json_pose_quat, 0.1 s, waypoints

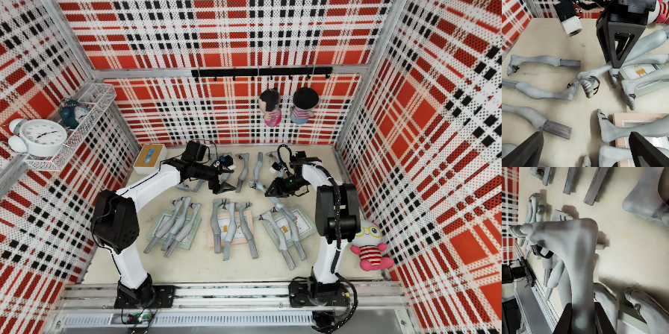R 348 -151 120, -2 74 -67, 30 -63 -71, 21. L 384 2 182, 13 -80 -58, -99 -12 -6, 79. Camera -128 -83 876, 64 1 -77, -1 -100 -2
{"right": {"position": [0.348, -0.151, 0.120], "rotation": [0.404, -0.902, -0.141, -0.053], "gripper": 0.021}, "left": {"position": [0.384, 0.002, 0.182], "rotation": [0.283, 0.658, -0.599, 0.358], "gripper": 0.079}}

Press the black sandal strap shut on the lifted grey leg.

{"right": {"position": [0.332, -0.132, 0.127], "rotation": [0.443, -0.881, -0.161, -0.035], "gripper": 0.003}, "left": {"position": [0.372, -0.012, 0.175], "rotation": [0.308, 0.640, -0.611, 0.351], "gripper": 0.080}}
